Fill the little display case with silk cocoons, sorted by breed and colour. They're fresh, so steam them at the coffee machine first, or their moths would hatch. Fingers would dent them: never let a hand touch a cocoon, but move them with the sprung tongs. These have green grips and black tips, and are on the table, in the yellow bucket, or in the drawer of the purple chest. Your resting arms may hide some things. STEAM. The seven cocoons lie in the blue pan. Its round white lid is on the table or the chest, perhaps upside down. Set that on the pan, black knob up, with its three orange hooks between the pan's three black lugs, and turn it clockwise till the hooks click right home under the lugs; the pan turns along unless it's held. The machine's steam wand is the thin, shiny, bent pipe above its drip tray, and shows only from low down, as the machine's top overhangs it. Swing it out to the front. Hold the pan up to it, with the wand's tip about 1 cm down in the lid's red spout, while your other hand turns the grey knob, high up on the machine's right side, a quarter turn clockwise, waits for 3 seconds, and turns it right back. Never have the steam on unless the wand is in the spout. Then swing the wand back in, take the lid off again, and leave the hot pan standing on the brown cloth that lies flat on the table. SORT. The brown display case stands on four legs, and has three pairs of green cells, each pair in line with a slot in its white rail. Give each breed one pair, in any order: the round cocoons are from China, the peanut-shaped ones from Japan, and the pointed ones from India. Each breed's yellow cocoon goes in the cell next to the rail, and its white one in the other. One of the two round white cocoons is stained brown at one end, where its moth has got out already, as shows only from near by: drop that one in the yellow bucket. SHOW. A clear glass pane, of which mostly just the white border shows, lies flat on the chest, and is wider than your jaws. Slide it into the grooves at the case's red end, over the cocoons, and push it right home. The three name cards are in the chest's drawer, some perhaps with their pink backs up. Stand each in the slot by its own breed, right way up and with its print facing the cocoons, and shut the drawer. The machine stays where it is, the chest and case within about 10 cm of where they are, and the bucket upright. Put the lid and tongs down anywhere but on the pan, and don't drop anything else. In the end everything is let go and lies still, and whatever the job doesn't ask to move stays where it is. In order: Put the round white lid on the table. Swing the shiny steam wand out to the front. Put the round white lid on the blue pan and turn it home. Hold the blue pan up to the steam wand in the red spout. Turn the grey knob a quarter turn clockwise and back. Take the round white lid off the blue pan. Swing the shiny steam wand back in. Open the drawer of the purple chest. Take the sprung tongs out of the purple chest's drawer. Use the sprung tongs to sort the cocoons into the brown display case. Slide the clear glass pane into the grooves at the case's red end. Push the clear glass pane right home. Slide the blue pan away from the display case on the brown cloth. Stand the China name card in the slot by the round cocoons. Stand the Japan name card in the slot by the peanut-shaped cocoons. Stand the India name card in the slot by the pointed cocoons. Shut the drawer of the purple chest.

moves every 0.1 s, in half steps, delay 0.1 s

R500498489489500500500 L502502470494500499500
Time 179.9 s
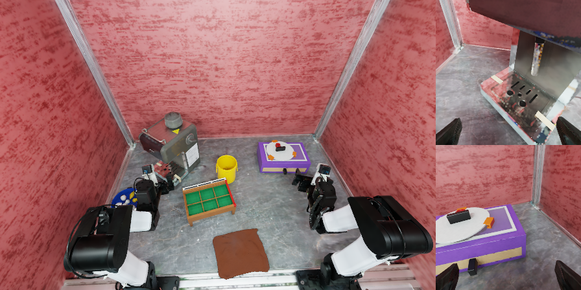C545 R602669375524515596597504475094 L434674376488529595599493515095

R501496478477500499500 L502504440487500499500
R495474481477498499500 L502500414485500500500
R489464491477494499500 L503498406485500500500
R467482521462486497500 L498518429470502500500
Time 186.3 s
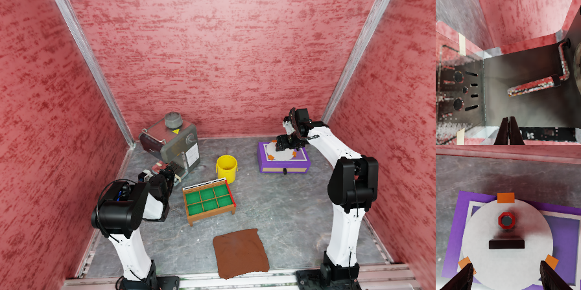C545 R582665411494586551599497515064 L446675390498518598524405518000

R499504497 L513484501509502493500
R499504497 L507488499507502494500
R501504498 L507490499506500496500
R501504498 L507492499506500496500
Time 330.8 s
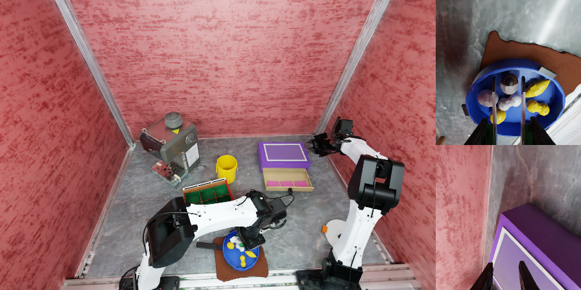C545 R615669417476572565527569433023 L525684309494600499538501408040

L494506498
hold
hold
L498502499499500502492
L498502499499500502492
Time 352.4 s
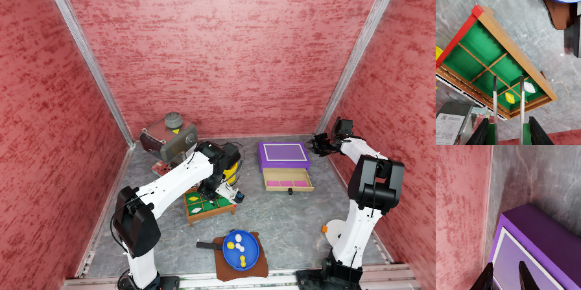C545 R615669417476572565527569433023 L499659338490598515444507418038

L619532405515602504500
L602548394516600509500
L593552385515600511500
L572550387513590510500
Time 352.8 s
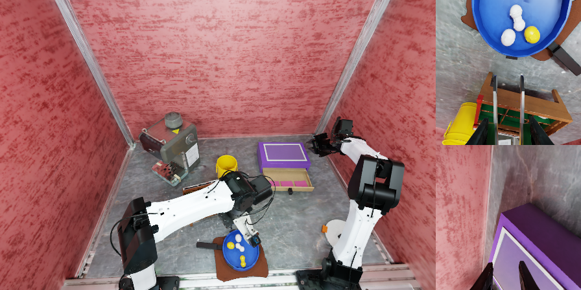C545 R615669417476572565527569433023 L516666318495597522409505460038

L557544392514582508500
L537534418510560507500
L521526441508544506500
L512512477506524501500
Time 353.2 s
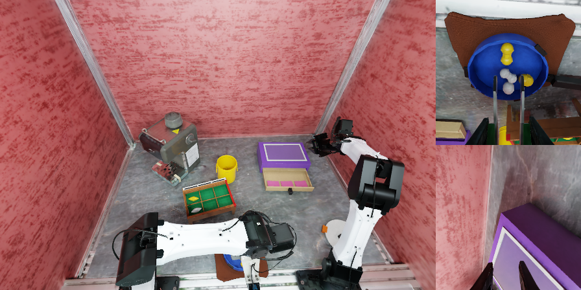C545 R615669417476572565527569433023 L523673299499597526400500496038

L506508496504512500500
L502504505504506500500
L504502506503504497500
L502502505
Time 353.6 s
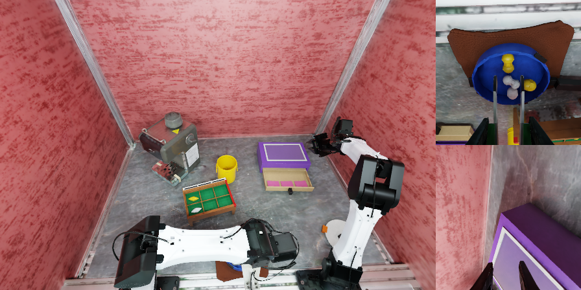C545 R615669417476572565527569433023 L523673298499596527400499500038

L502502505
L500502504
L503498503
hold
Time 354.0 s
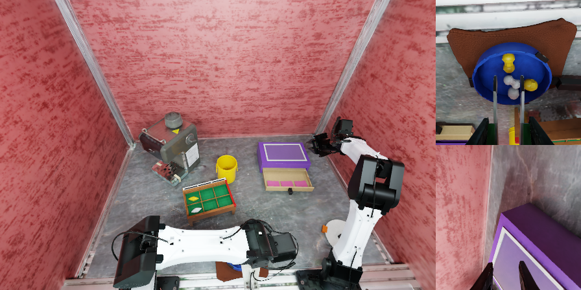C545 R615669417476572565527569433023 L524674299500596528400500502038

hold
hold
hold
L497516507490494502500
L496530515480488500500
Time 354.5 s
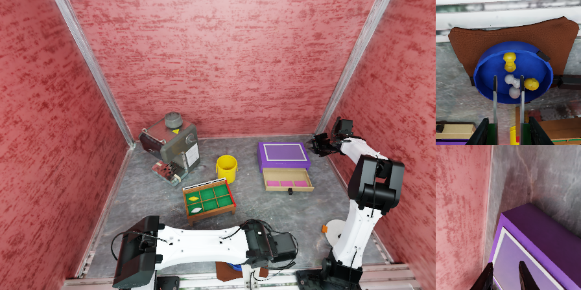C545 R615669417476572565527569433023 L524674299501596528400500502038

L496532514480488502500
L499528502484494502500
L505522489488500503500
L510534487490502502500
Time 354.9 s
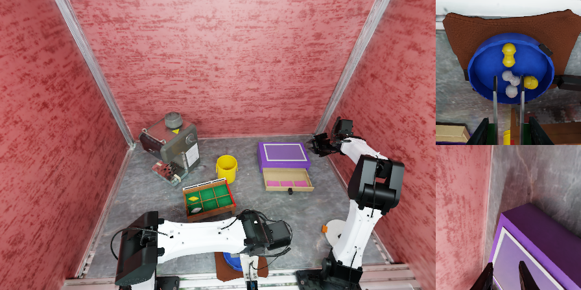C545 R615669417476572565527569433023 L523675303501597523400502496038

L512542488493500501500
L511544490
L507546490494500504500
L507542490494500504500
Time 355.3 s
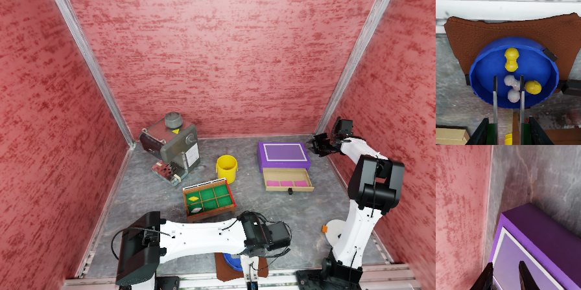C545 R615669417476572565527569433023 L524678303502597523400503496038

L505542489494500504500
L503540488494500504500
L500540489493500506500
L497540488492500508500
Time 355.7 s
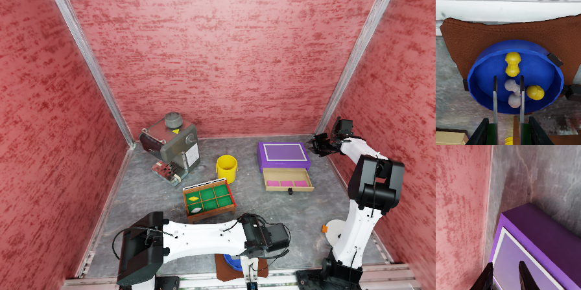C545 R615669417476572565527569433023 L524680303502597523400503496038

L497538488492500508500
L497534488492500508500
L498528488492500508500
L500524489493500506500
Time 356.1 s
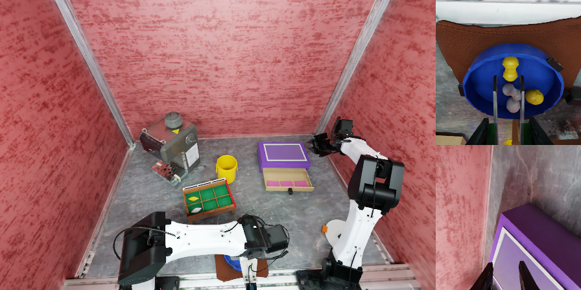C545 R615669417476572565527569433023 L523682302502597523400503496038

L500524489493500506500
L500524489493500506500
L499520491495500507500
L499512493
